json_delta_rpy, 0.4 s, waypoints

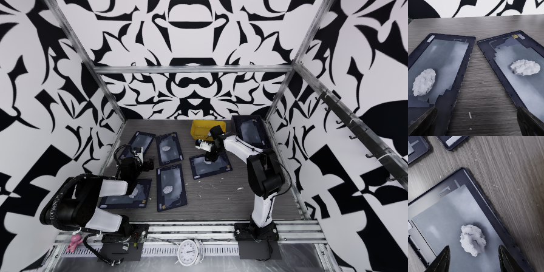R 378 -88 67, 14 39 -91, 94 -34 0, 58. L 374 295 52, 88 -3 -47, -4 -100 -2, 94. Camera -49 -55 801, 62 -1 -78, -1 -100 1

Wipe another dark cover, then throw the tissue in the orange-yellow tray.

{"right": {"position": {"x": -1.7, "y": -1.8, "z": -2.5}, "rotation": {"roll": -0.5, "pitch": 0.6, "yaw": -0.2}, "grip": 0.62}, "left": {"position": {"x": 0.0, "y": -0.1, "z": 0.1}, "rotation": {"roll": 0.0, "pitch": 0.0, "yaw": -0.1}}}
